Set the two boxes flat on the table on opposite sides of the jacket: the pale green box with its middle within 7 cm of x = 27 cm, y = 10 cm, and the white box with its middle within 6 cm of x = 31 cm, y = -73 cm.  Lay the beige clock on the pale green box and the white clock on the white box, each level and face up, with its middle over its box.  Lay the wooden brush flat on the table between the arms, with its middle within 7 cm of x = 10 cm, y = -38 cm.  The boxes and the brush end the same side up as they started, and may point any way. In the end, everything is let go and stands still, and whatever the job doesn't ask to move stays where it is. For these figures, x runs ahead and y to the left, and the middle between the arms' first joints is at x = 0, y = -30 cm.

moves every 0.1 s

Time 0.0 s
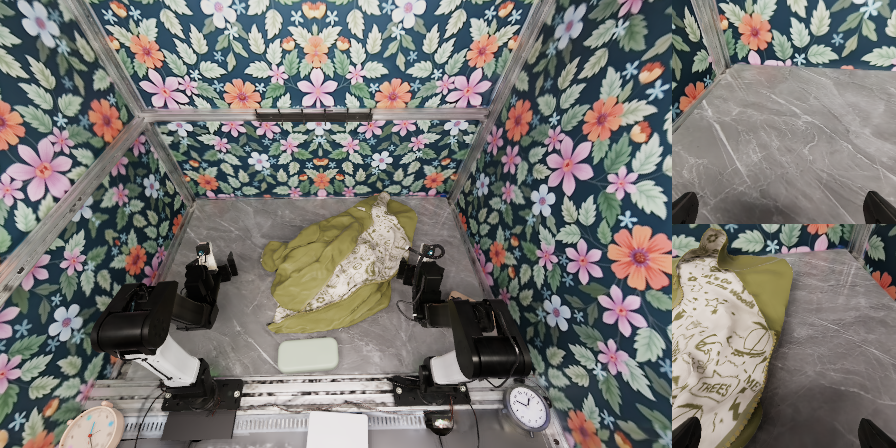C550 R571697380514542590599504483093 L400692383480526594598504520092

R501499498499500500500 L506500499499502500500
R502499496497500500500 L511500499497504499500
R503497493495500501500 L520499498495507499500
R503494492495500501500 L525496497494509499500
R505493492494500501500 L529494496493510499500
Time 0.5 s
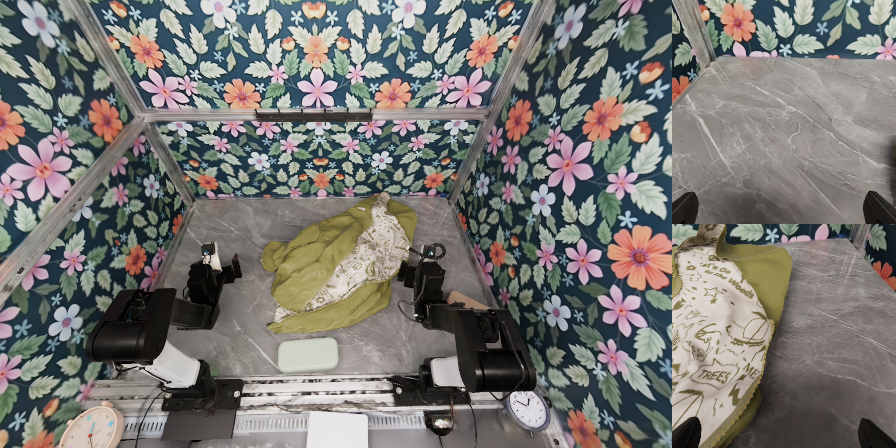C550 R571698378513547587599503483093 L406693381486532594599504513092

R505494492493500501500 L529496496492510499500
R505494492492500502500 L529498496491510499500
R505492492492500502500 L529498496491511499500
R506493491491500501500 L529498495490511499500
R506494490491499501500 L529497494490511500500
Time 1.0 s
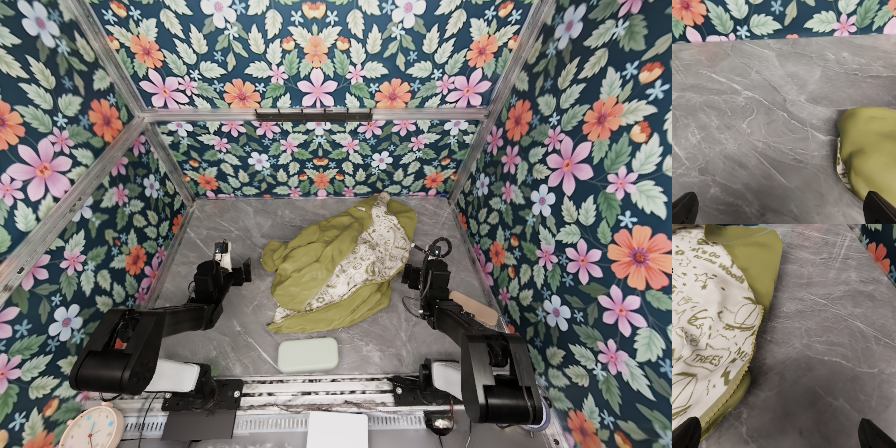C550 R573696374514555582598503482093 L418693379500542591600503498092

R505494489490499501500 L530496492490512500500
R505494489490499502500 L531497491490512501500
R504492488489499502500 L531497489490512501500
R505493487489499502500 L532497488490513502500
R505493486489499502500 L531496486489513503500
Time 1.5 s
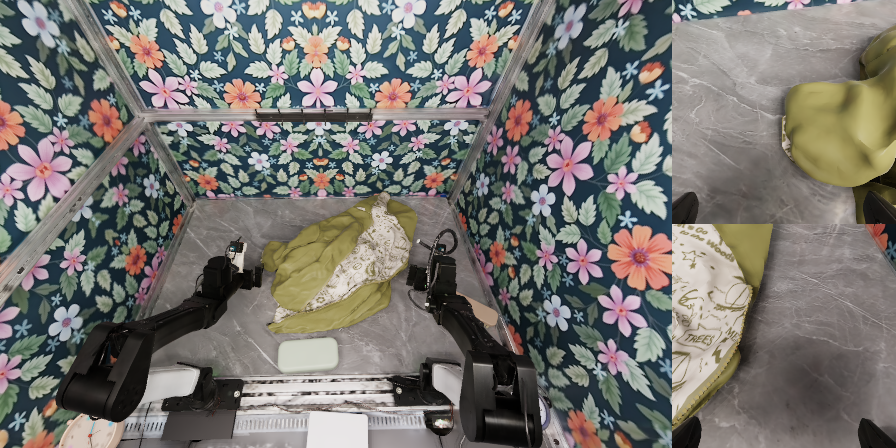C550 R576695369513565575598503481093 L431693375514553583598502482092

R505494484488499502500 L531495485489514503500
R505493483488499502500 L531494483489514504500
R505492483487498502500 L532495480489515504500
R506491482487498502495 L532496477488516505500
R505492481486498502495 L531496476488516506500
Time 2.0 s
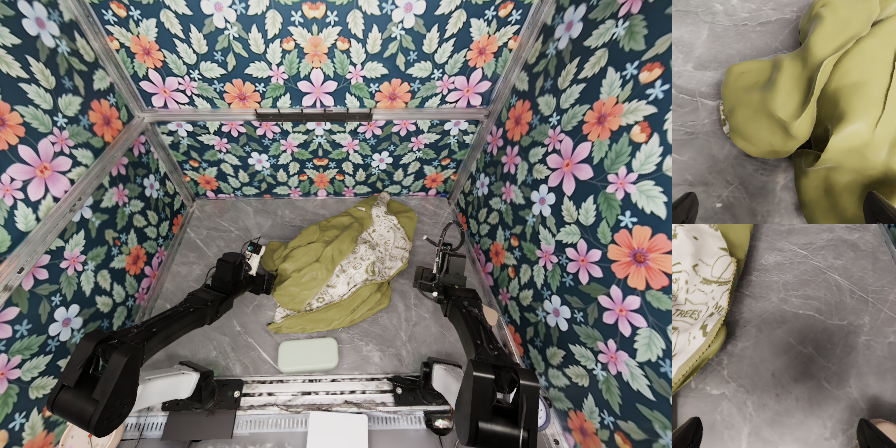C550 R579693364511576564598502480090 L444692368527565571593502463092

R505492479486498502500 L531495474488516506500
R504492477485498503500 L530495472488517507500
R505492476485498503500 L529495469488517508500
R505493475484498503500 L528495467488518509500
R505495474482498504500 L527496464487519510500
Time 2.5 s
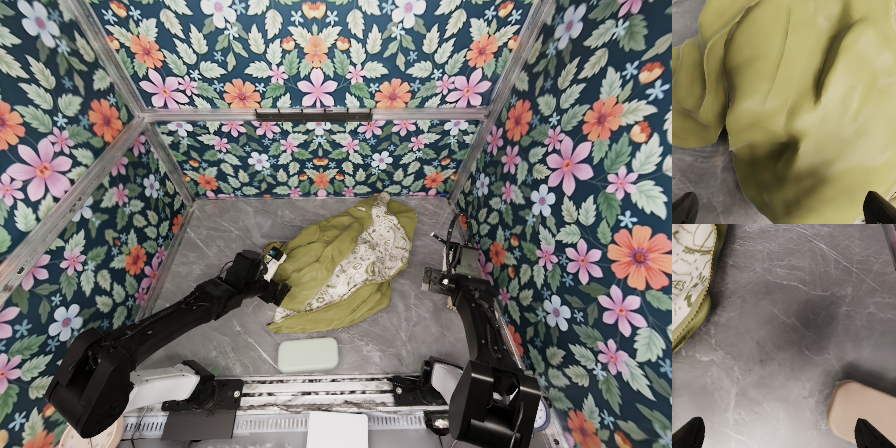C550 R583689357510585551598501479089 L458691358535577553582502443092

R504496472481498504500 L526498462487519511500
R504495472481498504500 L522500462487518512500
R502495473483498504500 L517502465488516512500
R501496476485498504500 L511502470489514510500
R499498481489498504500 L505501479492509508500
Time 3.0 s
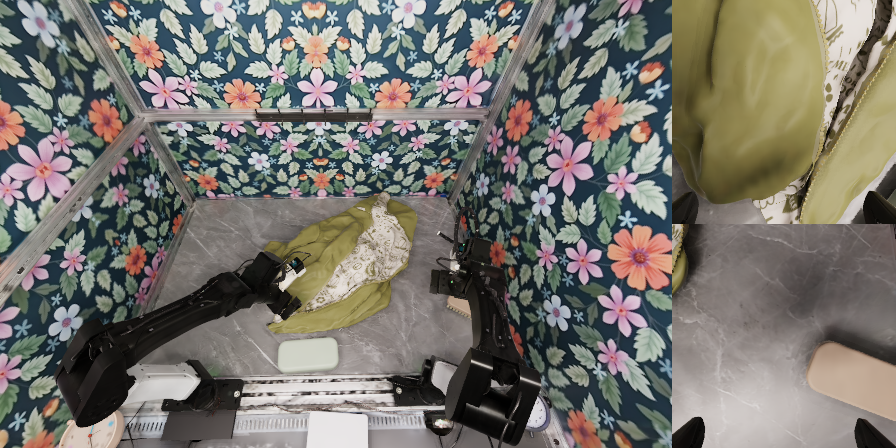C550 R586687350508593535598500479089 L468690346536586535568501427092

R498498483490498503500 L503500482494508507500
R499497485491498503500 L503499483495507506500
R500495487492498503500 L504498485496507506500
R501495488493499503500 L504497487496506505500
R500496489493499502500 L503498489496506505500
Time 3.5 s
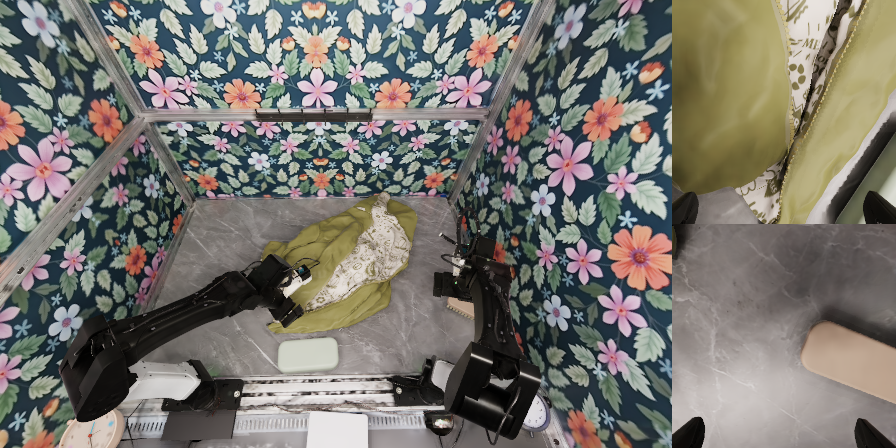C550 R587687346506596528598499480089 L470690341534590528562501421092

R499496490493499502500 L502497490497505505500
R499496490493499502500 L502498490497505505500
R500496489494499502500 L503497490497505504500
R501496490495500502500 L501497493498504504500
R500497492496500501500 L500497496498503503500
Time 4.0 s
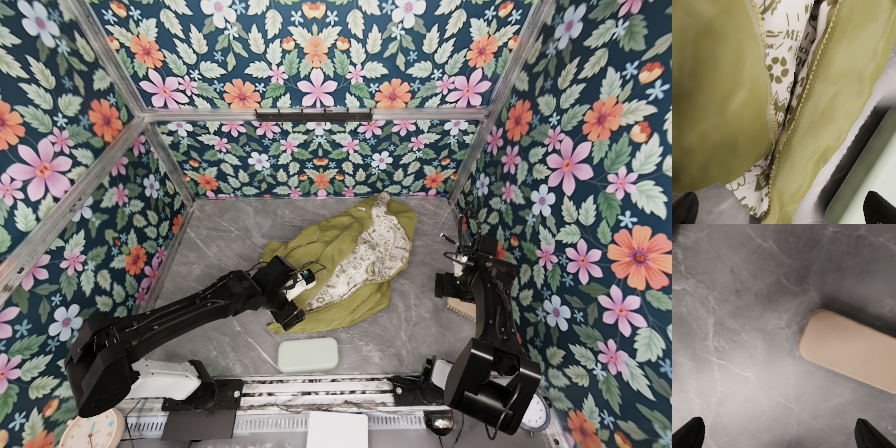C550 R587686345505597523598500480089 L472690338532592523558501418092

R499497494496499501500 L499498497499502502500
R499497495497499501500 L499498498
R499497495497499501500 L499498498
R499496495 L499498498
R499497496 L499497499
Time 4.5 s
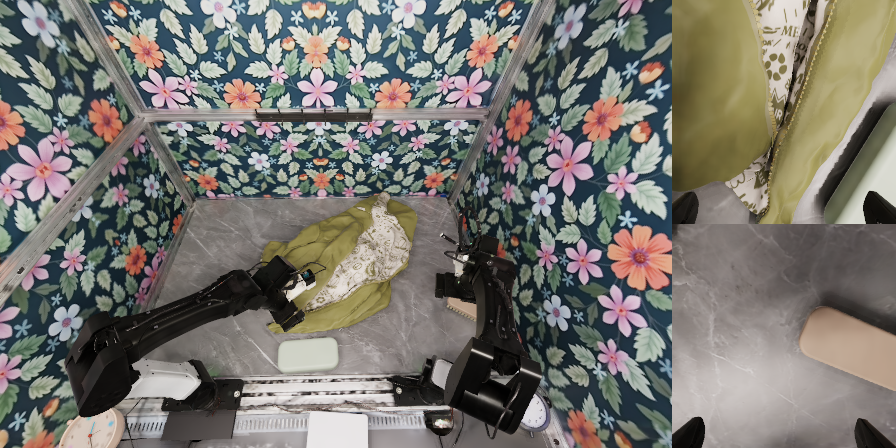C550 R587685344504597522598500481089 L471690337531592523557501418092

R499499496 L500498499
R499501497
hold
hold
hold
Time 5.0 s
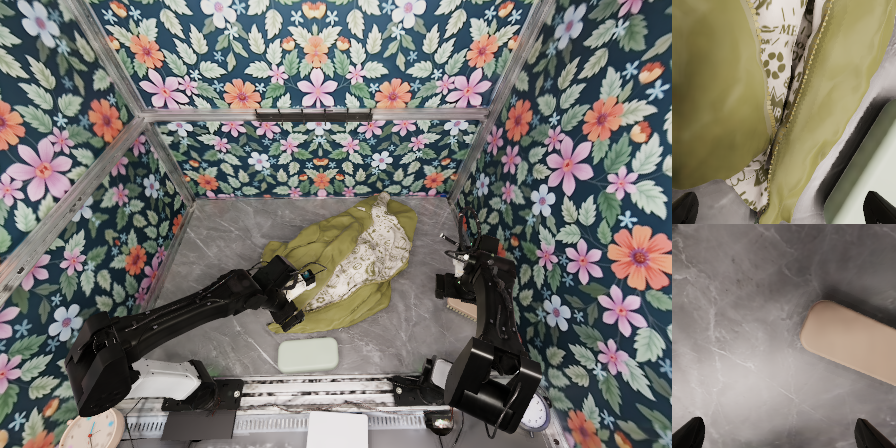C550 R587685343504598520598500481089 L471690337531593522556501417092

hold
R504502501499496500500 L502501496499502502500
R507504501498491500500 L504502492498505503500
R511507501497484500500 L506505485496508506500
R512507502498478501500 L506507481496510507500
R513508503498474501500 L505508477495511509500
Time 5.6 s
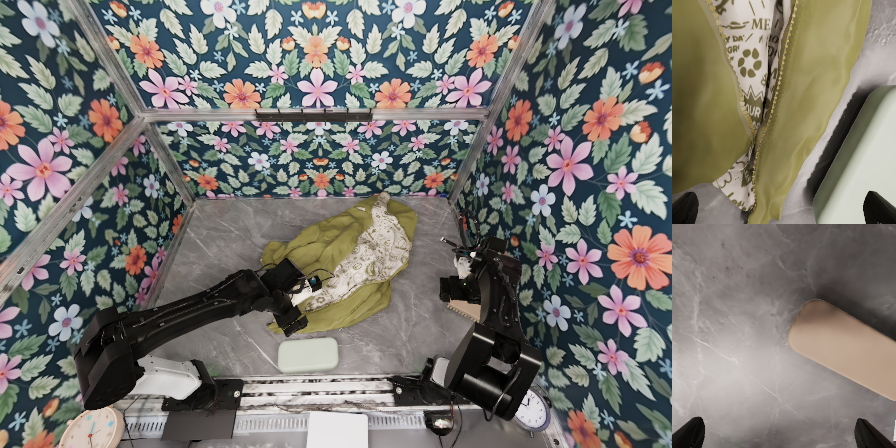C550 R591688342501599516600500493089 L474691332528595516549501413092

R513508504498471501500 L504508477495511510500
R512508505498469500500 L503508477495511510500
R513509504498468500500 L503508478496511510500
R513509504498468500500 L502509477496511511500
R514509504497468500500 L502508478496512511500
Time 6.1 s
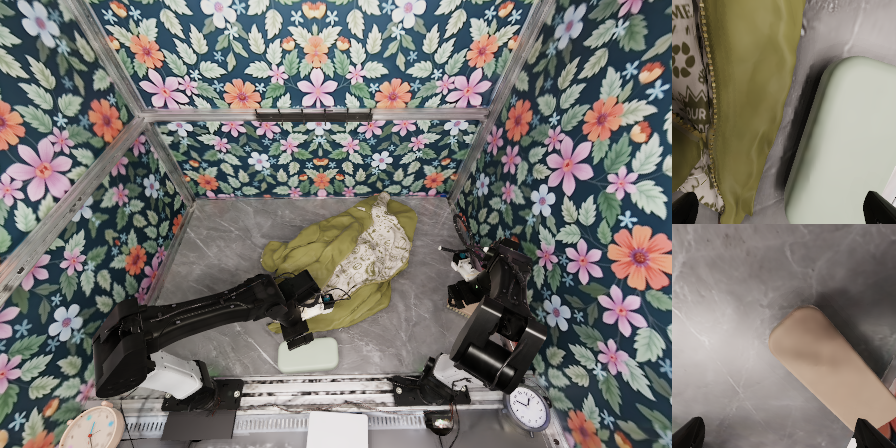C550 R598692343496599510596501527089 L479694323520598506533499406092

R514510504497468499500 L501508478497511512500
R514510502497468499500 L500509479497511512500
R515510500497469498500 L499509478498511513500
R516510499497470497500 L499509479498511513500
R511507500497477497500 L496507486499507510500
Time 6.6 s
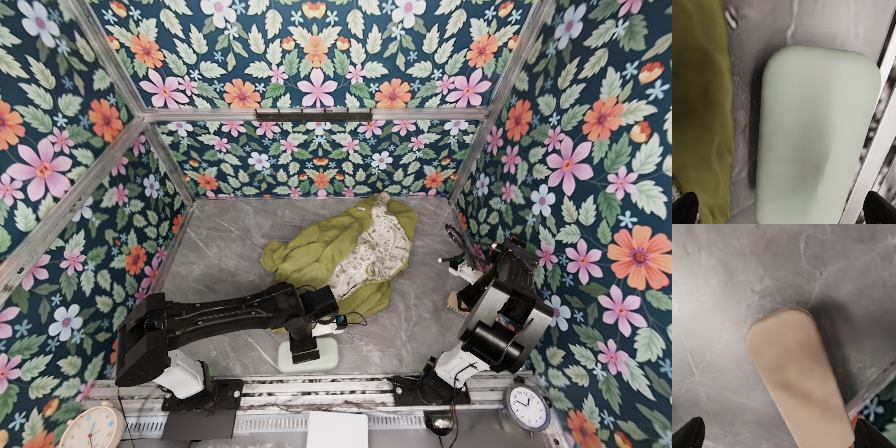C550 R604696345495600505581501559089 L483696314509600500517498401092

R510507499497479497500 L495506488499506509500
R510506499497481498500 L494505490500506509500
R510507498497482498500 L495505490500506509500
R508506498497486498500 L495505491500505508500
R506505498498487498500 L492504495500502507500
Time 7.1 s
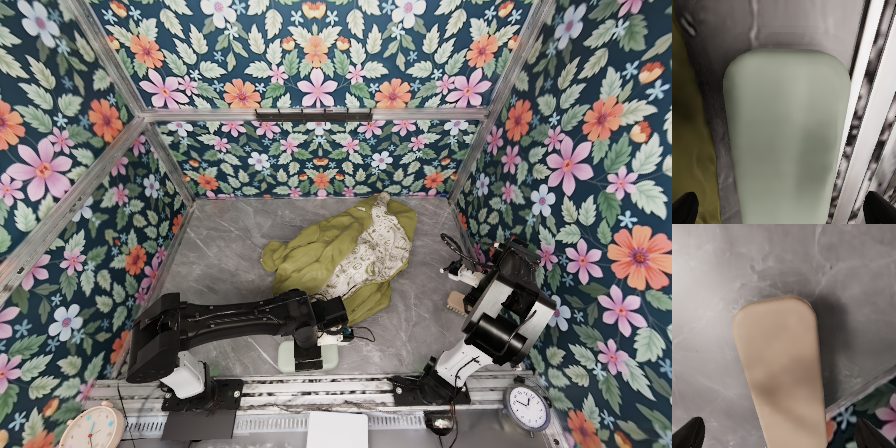C550 R608698345497600502567500574089 L485698310503600499509498400092

R506505498498487498500 L491503499500500506500
R507506498497487499500 L491502500500500505500
R508507498497487499500 L491502500500500504500
R507506498497488499500 L491502500501500504500
R504504497498492499500 L491502500501500504500
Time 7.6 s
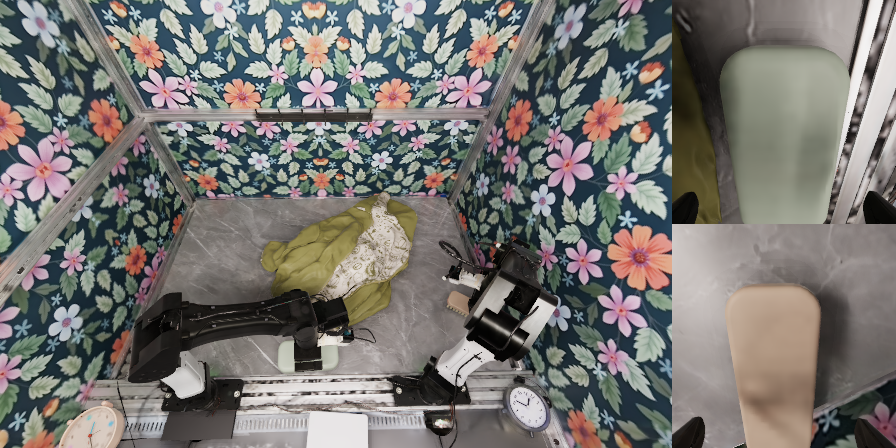C550 R611700345499600501556500583089 L484698310501600499509499400092

R502502498498495499500 L492502500500500504500
R500501498498497500500 L494502499
R499501497 L496502499
R499502497 L498502500
R498502497
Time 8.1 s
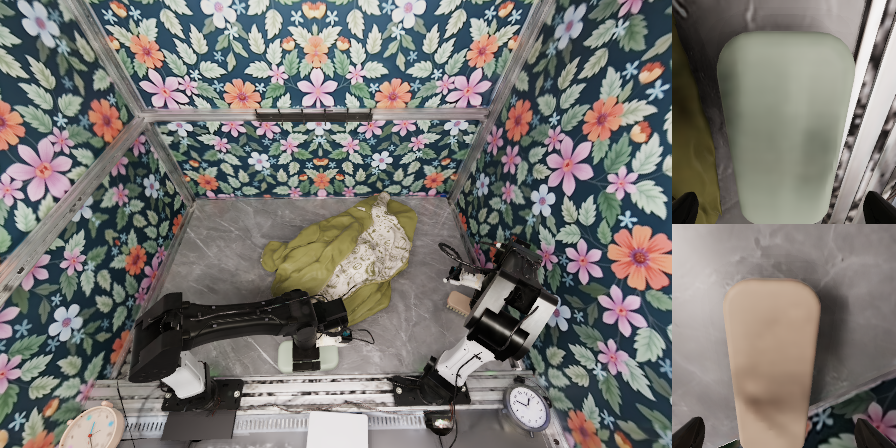C550 R612700345500600501553500585089 L483698310499600499509499400092

R498502497
R498501497
R498500498
R498500498
R498500498
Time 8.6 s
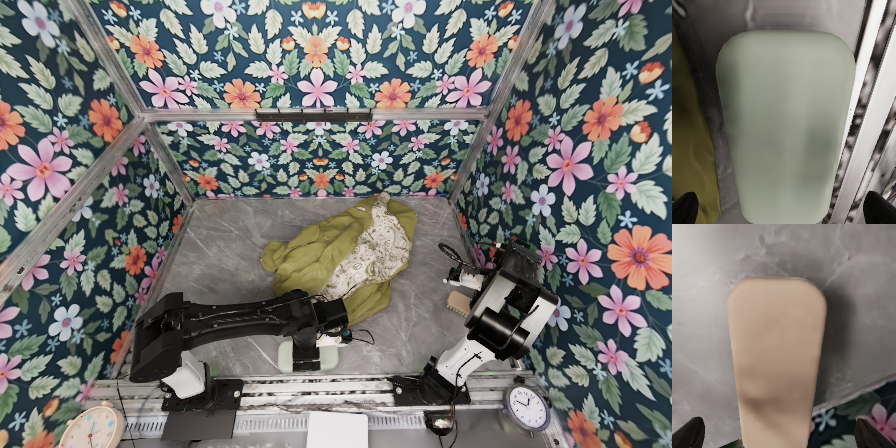C550 R611700345499600499553501585089 L483698310498600499508499400092

hold
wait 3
R499502499 L499503499
R498505498 L498506498500499499500
R497507497 L497508498
R497509496 L498509498
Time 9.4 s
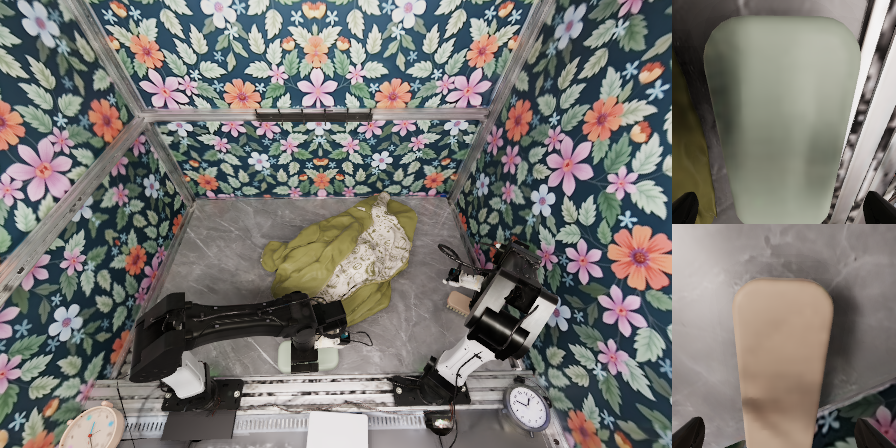C550 R611701344498600498553502585089 L481700309496600498508498400092

R498508498 L502504499501499497500
R499507499 L503504500501499497500
R499508500 L503505500501499497500
R498510499 L503507499501499497500
R498510499 L502507499501499497500
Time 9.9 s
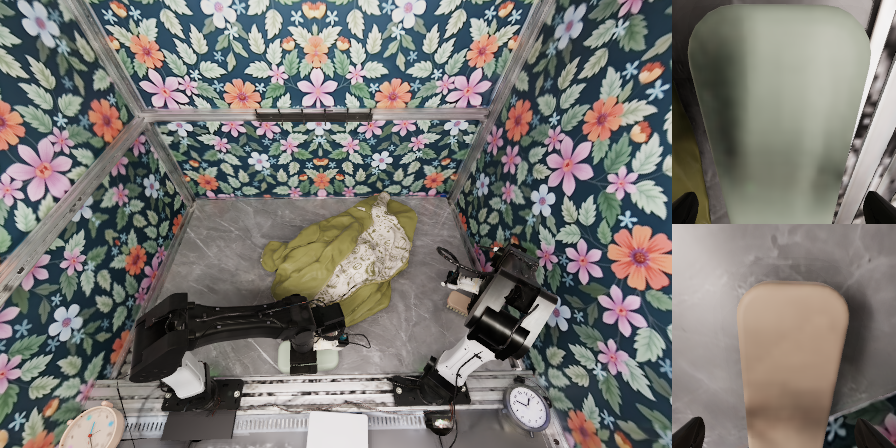C550 R610704343498600498553503585089 L480703309497600498508498400092

R499510500 L503507499501499497500
R500511500 L504507500501498497500
R500511501 L505508500501498497500
R500510500 L505506500501498497500
R499510500 L504507500
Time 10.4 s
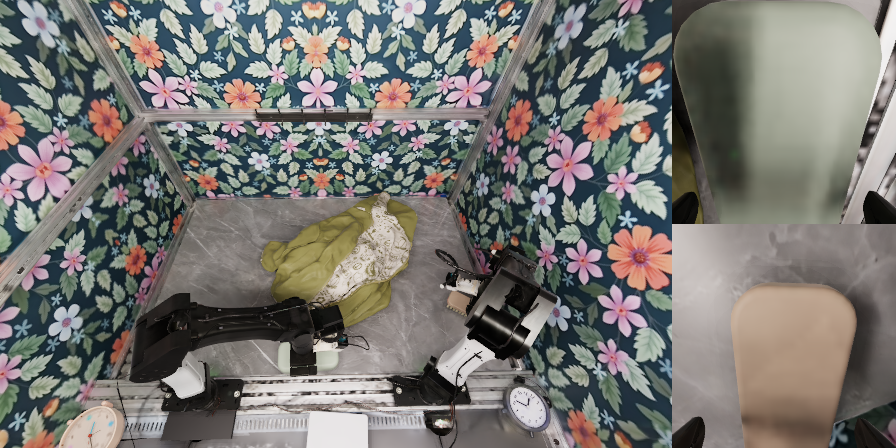C550 R610706343499600499553502585089 L481705309498600498509499400092

R499511500 L503508500
R499512500 L503510500
R499513500 L503511500
R499512500 L504510500
R499512500 L504509500
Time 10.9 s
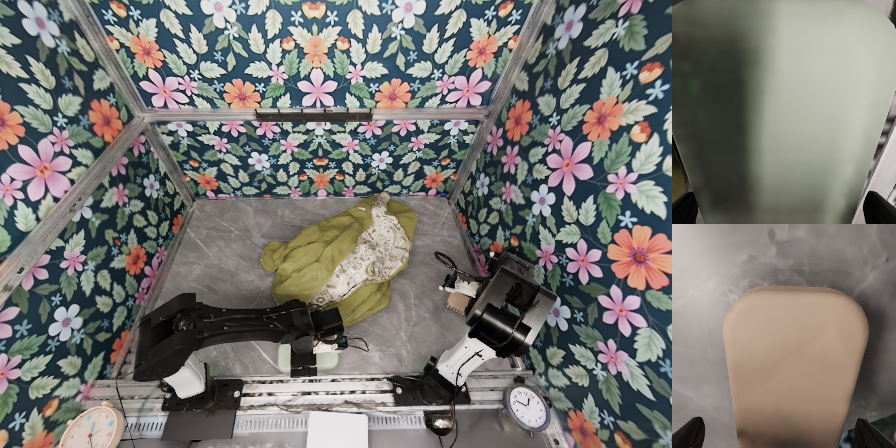C550 R610709343499600499553502585089 L480709309498600498509499400092

R499512500 L504509501
R499512500 L503510500
R499513500 L503511500
R499512500 L503510500
R498509500501500500460 L504506501501499499460
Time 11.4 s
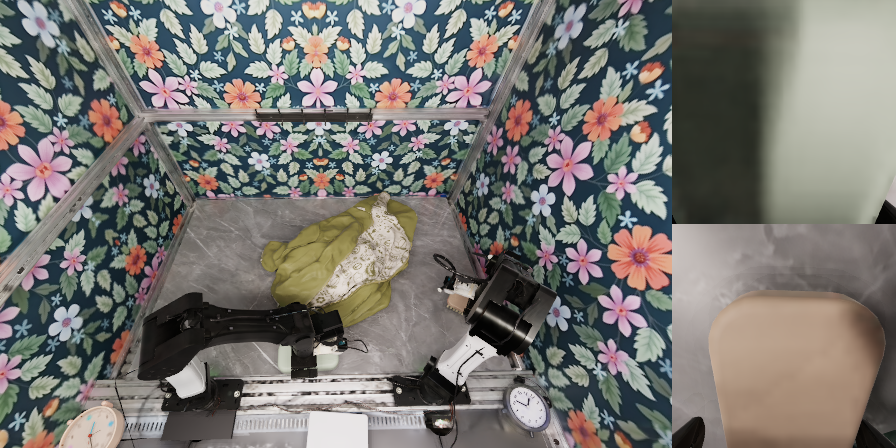C550 R610712343499600499553502585079 L480712309498600498509499400088

R498507500501500500460 L503503501501499498460
R499505500501500500460 L503502500501499498460
R498505500500500500460 L503502500501499498460
R498505500500500500460 L503502500501499499460
R498505500500500500460 L502502500
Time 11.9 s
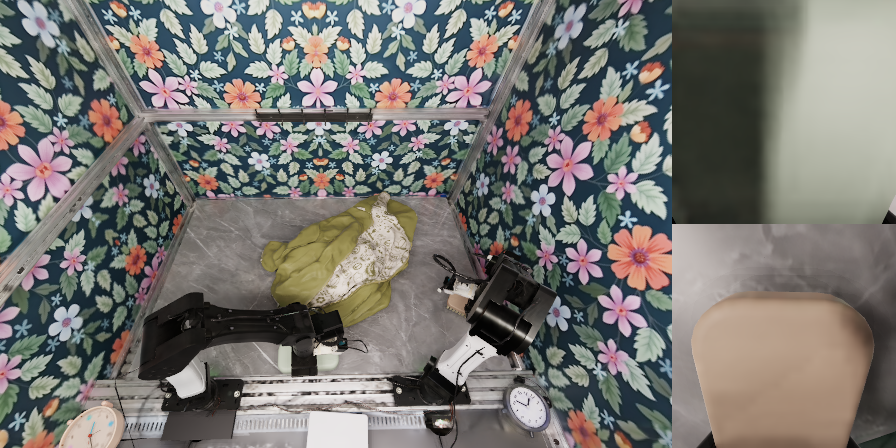C550 R610712343499600499553501585056 L480712309498600498509499400084

R498505499 L502502500
R499505499 L502502500
R499505499 L502502500
R498505499 L502502500
R498505499 L502502500
R498505499 L502502500
R498505499 L502502500
R498505499 L502502500
R499498499 L501496500
R499491499 L501491500
R498476500 L500477500
R498461500 L500463501
R483452505502498499490 L489453511501498498490
R466449506502495499490 L478449522501498497490
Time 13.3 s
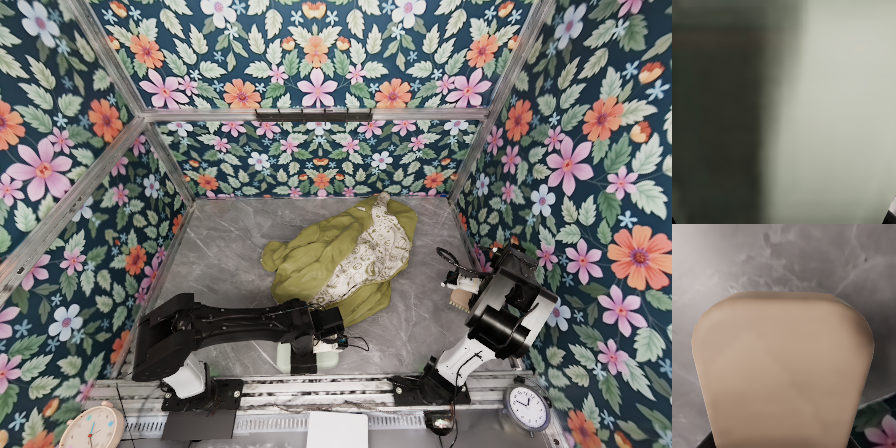C550 R609702345499600499551501586056 L480705310498600499509499400084

R452463503500494500490 L465460526500497498490
R448476501499495501490 L460473525
R458488497499498501490 L465483518
R459495493499498501490 L463491513499502501490
R458498491499498501490 L460493512
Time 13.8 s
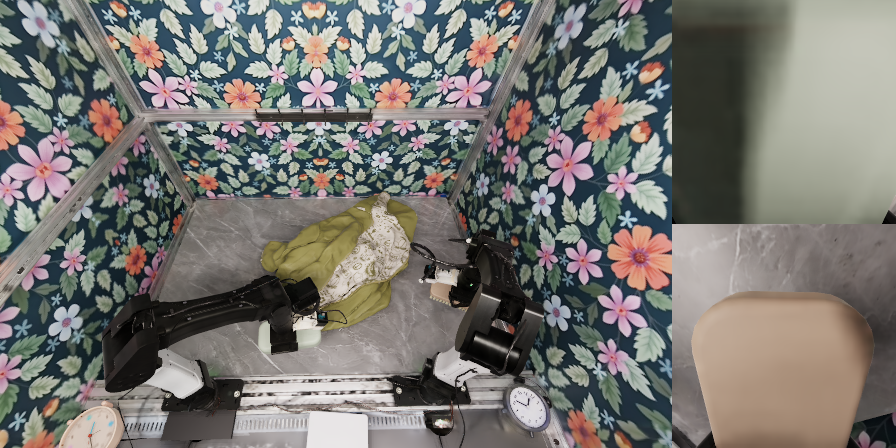C550 R591695346499600499540501592056 L466698320499600499515499401084

R463498491500499500490 L465493510
R462498491501498500490 L465492509500502499490
R461498489501498500490 L465493509
R468499489 L469494506500502500490
R466499489500498500490 L468494507500502500490
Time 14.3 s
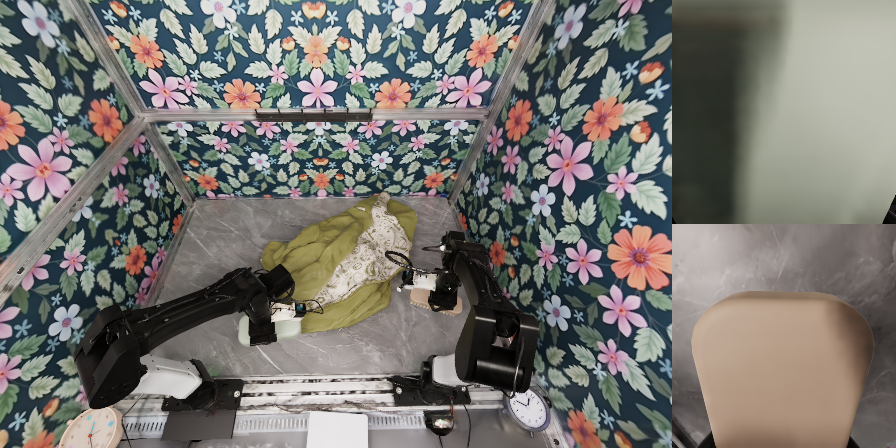C550 R576694343500600498531502595056 L452698324498600499517500402084

R464500488500497500490 L466494507500502499490
R473500489 L472495505
R471500489501499500490 L472494505499501499490
R470499489501499500490 L473495506
R463500488501496500490 L467496509499501499490
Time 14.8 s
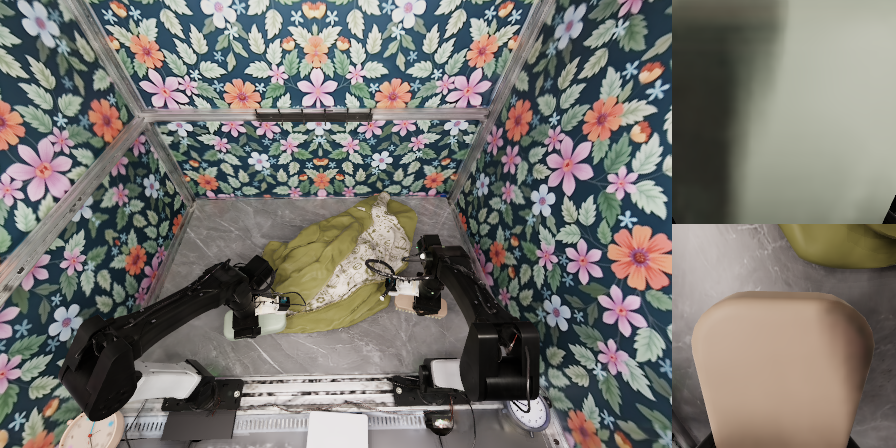C550 R563694340500600498521502598056 L440697329498600499521500402084

R460500488501495501490 L465496509500501499490
R462501488501497501490 L467495510500502499490
R463501487501497501490 L468495510500502499490
R463500486501497501490 L468495512
R463500485501497501490 L468495514500503498490
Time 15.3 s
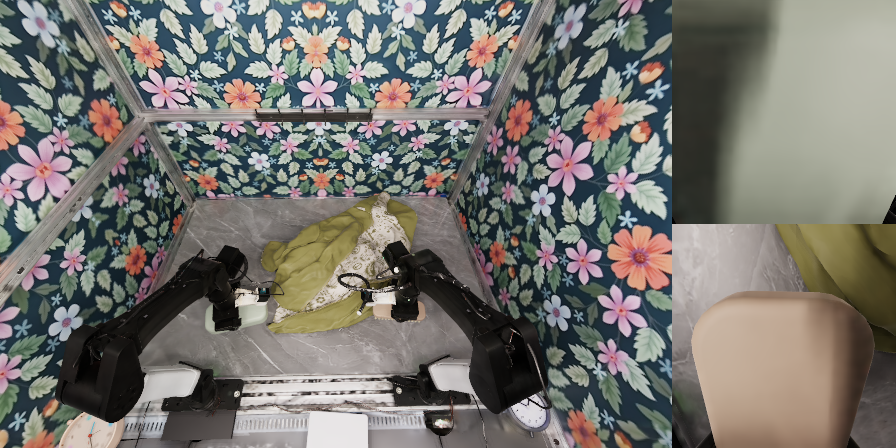C550 R546694335501600498507502600056 L425698334498600499525499403084

R463500485501497501490 L468495518500503498490
R463500485501498501490 L468495522500503498490
R463500485501498501490 L468493527502503498490
R463500486501498501490 L467492529503503498490
R472498492 L477492523504503498490
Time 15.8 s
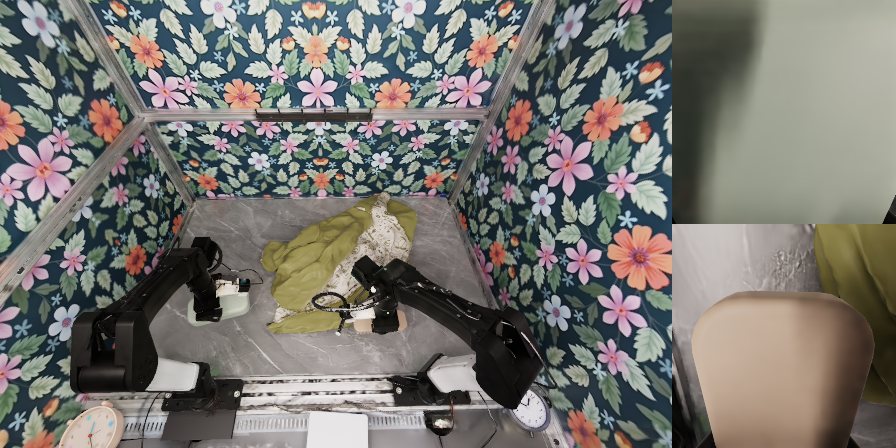C550 R532695327502600497495503600056 L411698340498600496529496404084

R472497492503500502490 L475492522504503498490
R470497490503499502490 L471493522503503498490
R472498492503499502490 L472493521503502498490
R470501489502499503490 L470496519503502498490
R470504486503499503490 L468499517503502498490
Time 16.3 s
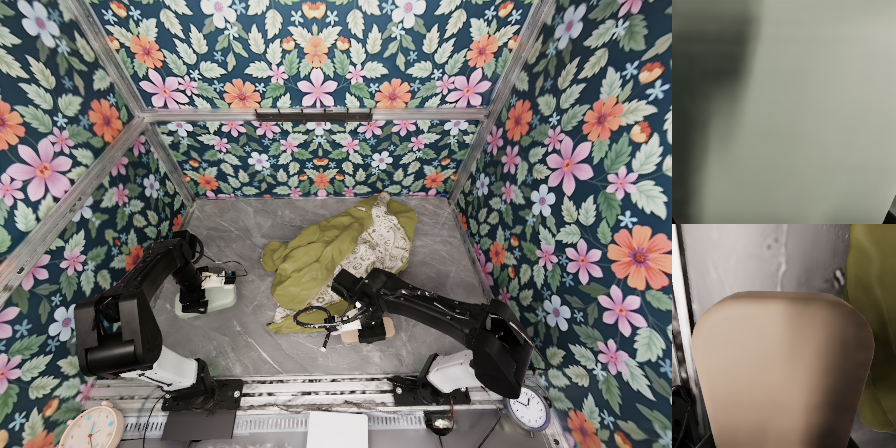C550 R523695321504600497488503599056 L399699346498600495529496405084

R471504487503499503490 L469499516503501498490
R471512485502499504490 L470507515504502498490
R474519487502500504490 L475511514504503498490
R476522488502500504490 L478513512504502498490
R483525490502501503490 L485515511504502499490
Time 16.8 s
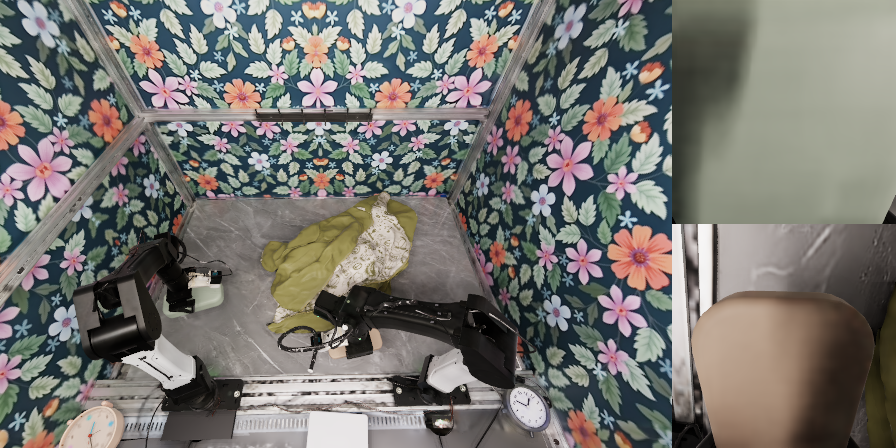C550 R515701313504600498481503598056 L387705348499600495531495405084

R488524496502502504490 L492514509504502499490
R491522500502503504490 L497513507504502499490
R492518501502503504490 L498512504503501498490
R492515500501502504490 L498510503502500498490
R492513500501502504490 L498508503
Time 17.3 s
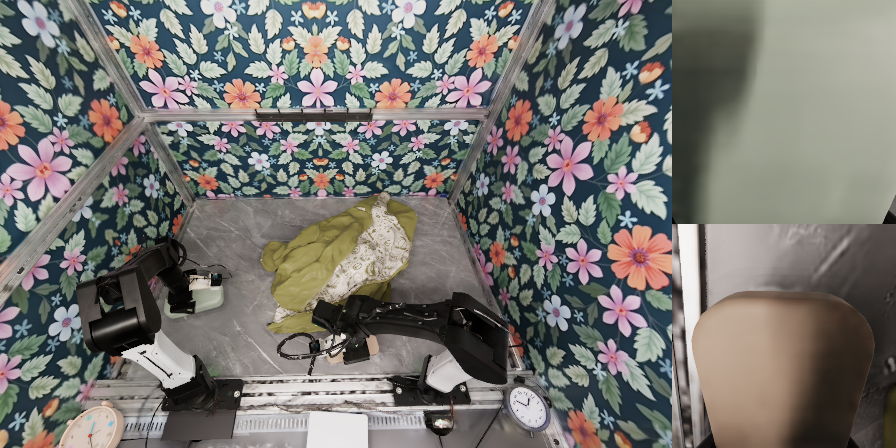C550 R514708313503600499481502598056 L385710350498600497530497404084

R493510500501501503490 L499505503
R494510499501501503490 L500505502
R495510499501501503490 L500506501
R497511499 L500508500
R497509499 L500506500
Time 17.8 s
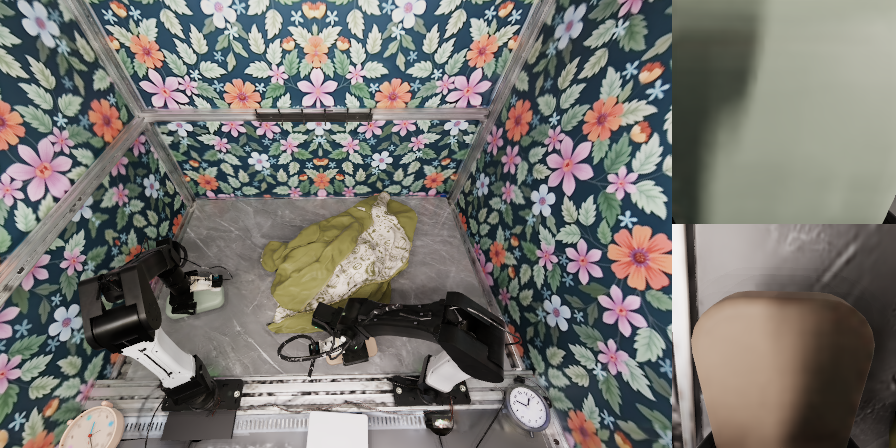C550 R513711312502600499481501598056 L385712350498600497530498404084

R496507500 L500504501
R496505500500502502518 L501504500501500498514
R498505499500502501518 L501504500501500498510
R498505499500502501516 L501504500501500498509
R498504499 L501502500
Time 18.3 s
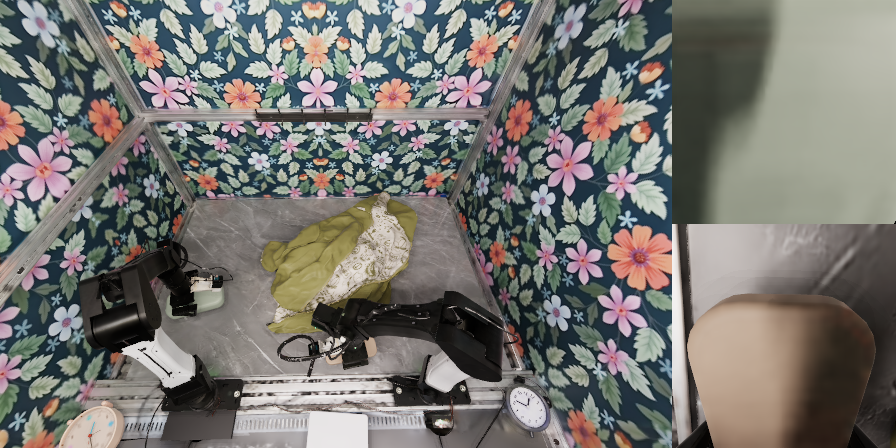C550 R513712313502600500482501598072 L385713350498600498530498404092

R498503499
R499502498
R499501499
hold
hold
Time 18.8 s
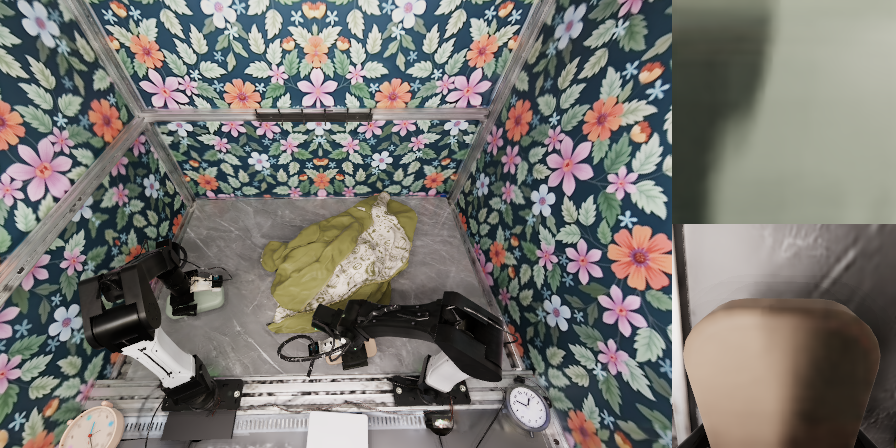C550 R513712312501600500483500599072 L385713350500600499529499404092

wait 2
R501497499 L500495499
R500495500 L500490499
R500488500 L500475499
R499481501 L499460500
R498480501 L498459503
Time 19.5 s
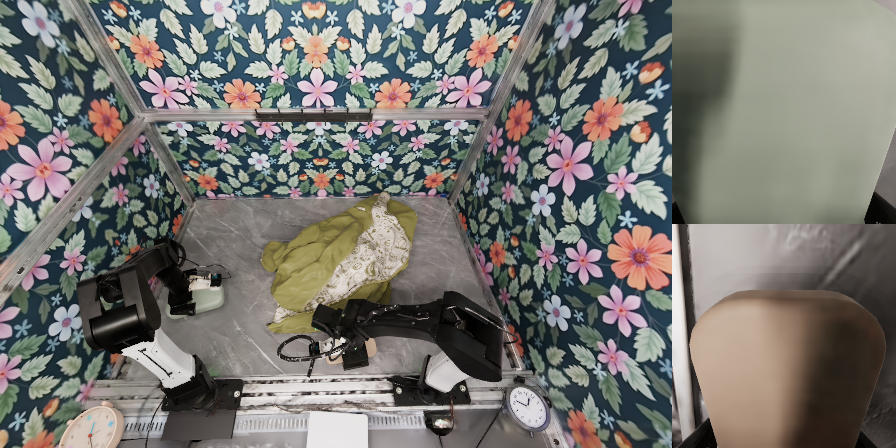C550 R513711312503600499483501599072 L385709350500600497529497404092

R496473502 L498451500502498501500
R497469500 L500448493501496500500
R494467494501501502500 L498446484500491500494
R492469488 L497446478500486500494
R493475487500502501500 L499457477499486500500
